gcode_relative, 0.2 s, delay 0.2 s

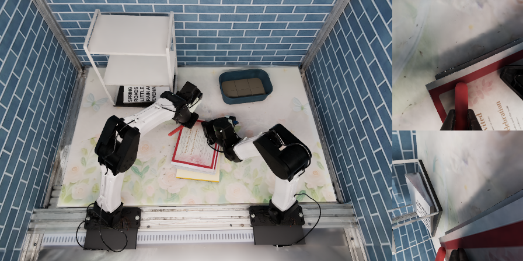R 383 -44 51, 74 45 -49, -43 -25 -87, 0. L 384 24 77, 26 -19 -95, -58 -82 1, 12. Camera -123 17 963, 46 -3 -89, -2 -100 2

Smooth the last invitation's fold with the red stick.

T1 G91 G1 X-0.4 Y0.0 Z-0.2
T2 G91 G1 X-26.4 Y6.8 Z0.0 A-0.1 B-0.4 C0.2 S0.0
